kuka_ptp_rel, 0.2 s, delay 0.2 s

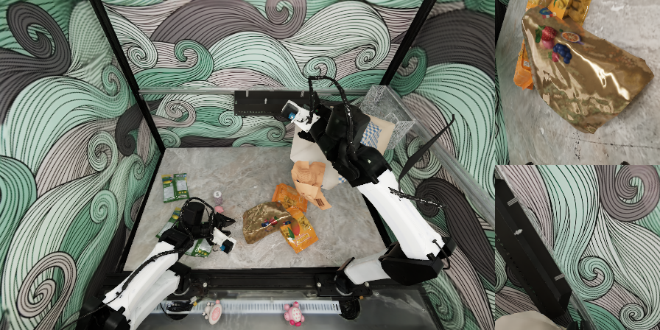R joints 36 83 109 -28 26 -60, 361 -117 548, 98 19 -3, 12 -47 87, 3. L joints -22 44 21 -20 33 96, 181 125 130, 35 -75 -56, -54 33 -78, 49. Camera -153 60 887, 65 0 -76, 0 -100 0

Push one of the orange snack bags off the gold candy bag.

R: GRIP(0.0)
L: PTP_REL {A1 0.80, A2 0.91, A3 -2.23, A4 3.99, A5 1.30, A6 2.50}
L: GRIP(50.3)
